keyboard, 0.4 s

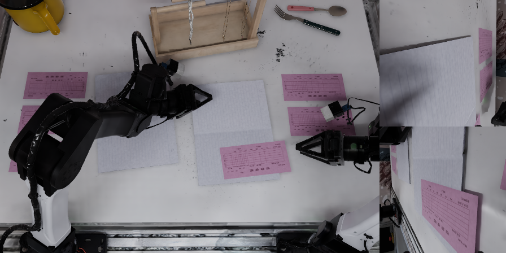R 277 794 236, -88 46 14, 47 88 5, 49. L 27 816 378, 83 48 28, 51 -86 -6, 49. Camera 852, -1 94 35, 100 1 0

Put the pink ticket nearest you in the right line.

R> r1
